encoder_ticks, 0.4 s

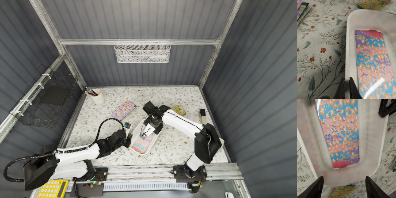R joints 42 92 73 -58 -4 -100, 240 -73 121, 11 20 -97, 60 76 23, 69. L joints -55 70 24 4 -14 -20, 216 68 66, 61 -45 -65, -52 -85 10, 6. Camera -126 -47 876, 64 -1 -77, -2 -100 0
2523,3094,2880,1387,2002,914,69,1424,2841,2317,2095,1892,1825,6

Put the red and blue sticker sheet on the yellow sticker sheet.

2607,3220,2944,1313,2040,972,80,1424,2841,2317,2095,1892,1825,0
